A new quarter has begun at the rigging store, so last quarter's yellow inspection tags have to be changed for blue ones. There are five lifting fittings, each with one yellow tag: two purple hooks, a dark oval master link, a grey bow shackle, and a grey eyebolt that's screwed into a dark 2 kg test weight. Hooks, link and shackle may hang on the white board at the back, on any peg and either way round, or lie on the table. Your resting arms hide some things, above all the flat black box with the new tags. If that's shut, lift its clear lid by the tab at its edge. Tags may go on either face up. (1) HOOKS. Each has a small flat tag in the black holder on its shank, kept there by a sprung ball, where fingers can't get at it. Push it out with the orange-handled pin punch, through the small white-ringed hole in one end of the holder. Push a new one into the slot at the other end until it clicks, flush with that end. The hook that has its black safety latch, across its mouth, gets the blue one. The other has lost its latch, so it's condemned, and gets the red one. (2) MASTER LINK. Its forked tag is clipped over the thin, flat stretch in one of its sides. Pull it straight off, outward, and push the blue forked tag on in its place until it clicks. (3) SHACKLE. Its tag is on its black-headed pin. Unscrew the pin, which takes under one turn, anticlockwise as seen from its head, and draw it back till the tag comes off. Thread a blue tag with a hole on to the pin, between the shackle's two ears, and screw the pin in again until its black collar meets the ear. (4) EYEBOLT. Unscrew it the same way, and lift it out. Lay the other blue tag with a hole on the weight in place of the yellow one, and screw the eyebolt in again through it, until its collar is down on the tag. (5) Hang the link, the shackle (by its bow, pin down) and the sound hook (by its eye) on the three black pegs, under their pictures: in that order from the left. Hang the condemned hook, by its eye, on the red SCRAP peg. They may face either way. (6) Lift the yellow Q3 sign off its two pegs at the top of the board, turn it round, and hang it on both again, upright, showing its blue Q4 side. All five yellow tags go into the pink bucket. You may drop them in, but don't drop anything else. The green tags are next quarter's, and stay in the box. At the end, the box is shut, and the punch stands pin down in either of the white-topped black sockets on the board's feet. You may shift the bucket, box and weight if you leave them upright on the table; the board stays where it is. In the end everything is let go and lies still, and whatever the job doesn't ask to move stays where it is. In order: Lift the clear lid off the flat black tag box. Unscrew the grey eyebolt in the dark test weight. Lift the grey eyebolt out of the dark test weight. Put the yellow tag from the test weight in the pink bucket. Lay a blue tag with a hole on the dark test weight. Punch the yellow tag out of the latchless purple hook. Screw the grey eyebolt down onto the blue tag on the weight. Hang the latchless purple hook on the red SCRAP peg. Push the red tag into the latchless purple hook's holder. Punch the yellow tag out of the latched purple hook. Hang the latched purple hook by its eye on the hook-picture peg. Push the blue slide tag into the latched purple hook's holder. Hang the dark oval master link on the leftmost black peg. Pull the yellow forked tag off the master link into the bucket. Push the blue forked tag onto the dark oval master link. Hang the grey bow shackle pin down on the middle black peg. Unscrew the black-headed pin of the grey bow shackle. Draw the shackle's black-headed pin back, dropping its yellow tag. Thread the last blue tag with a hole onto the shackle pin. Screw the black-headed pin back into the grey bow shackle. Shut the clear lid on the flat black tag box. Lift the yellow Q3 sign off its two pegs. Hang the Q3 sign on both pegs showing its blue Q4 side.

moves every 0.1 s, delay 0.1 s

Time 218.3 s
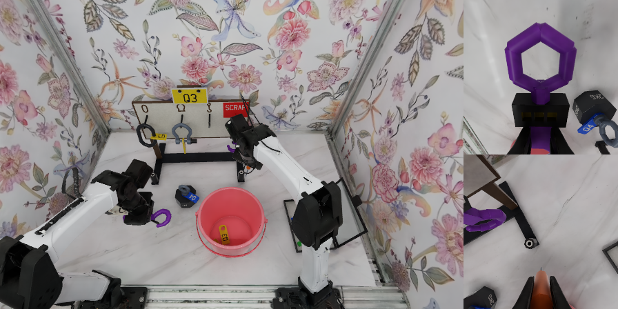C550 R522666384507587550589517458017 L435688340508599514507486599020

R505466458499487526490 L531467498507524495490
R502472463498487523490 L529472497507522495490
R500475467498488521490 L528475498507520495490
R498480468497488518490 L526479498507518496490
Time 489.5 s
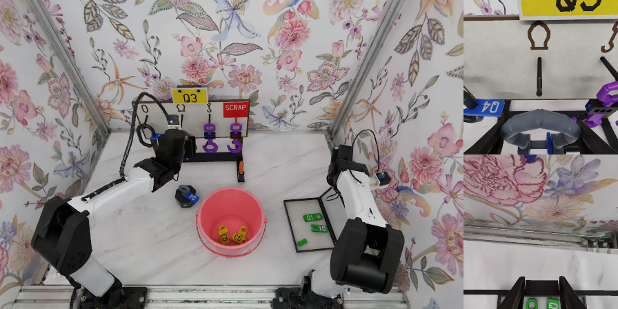C550 R610679350566575506510499400033 L457656400497533594600499503075

R500500500500500500494
R500500500500500500494
R500500500500500500494
R500500500500500500495
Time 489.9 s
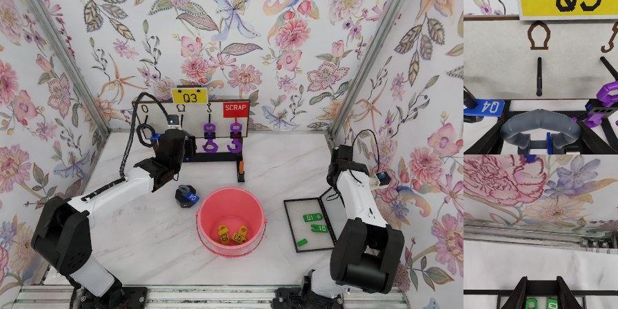C550 R610679350566575506510499400030 L457656400497533594600499503075

R500500500500500500495
R492498500500500501507
R485496500500500502500
R472493498499500504500
R459490496499500507500
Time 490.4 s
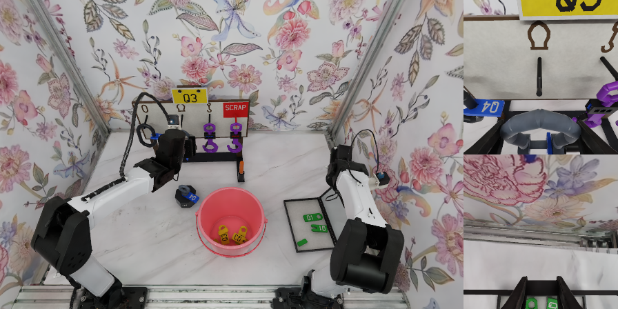C550 R608679350566575506509499400031 L457656400497533594600499503075

R450492495499500509500
R448495493499501510500
R449500491499502511500
R449504490498503511500
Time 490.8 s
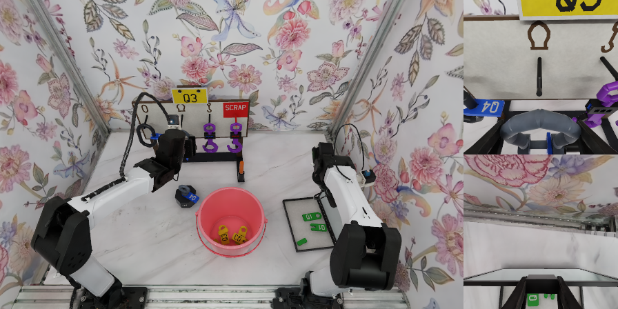C550 R594677350562578507512499401030 L457656400497533594600499503075

R450510491498503511500
R450513491498504511500
R452518492498504511500
R453522493498505511500
